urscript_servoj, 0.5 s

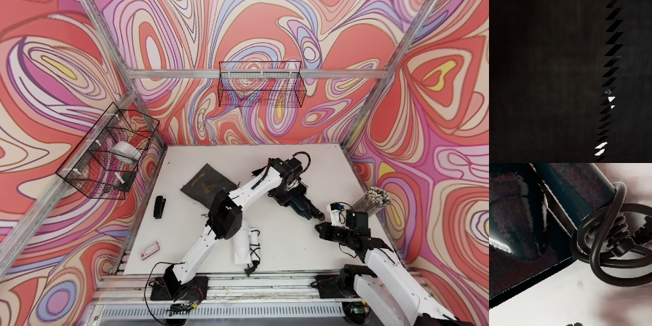R joints -6 49 14 -24 -25 10, 207 -254 32, 52 38 -76, -3 -89 -46, 0. L joints -51 144 141 -79 3 6, 323 -94 74, 5 -12 -99, -83 -56 3, 50. Camera -60 62 799, 64 0 -77, -1 -100 -1
servoj([-0.0989, 0.8509, 0.2478, -0.4234, -0.4389, 0.1814]) # right
rq_move(255) # right
servoj([-0.8863, 2.5155, 2.4540, -1.3863, 0.0459, 0.1089]) # left
rq_move(118) # left

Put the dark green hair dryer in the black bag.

servoj([0.0690, 1.1727, 0.1961, 0.2340, -0.4300, 0.4194]) # right
servoj([-0.8854, 2.5004, 2.4299, -1.3723, 0.0488, 0.1076]) # left
rq_move(235) # left
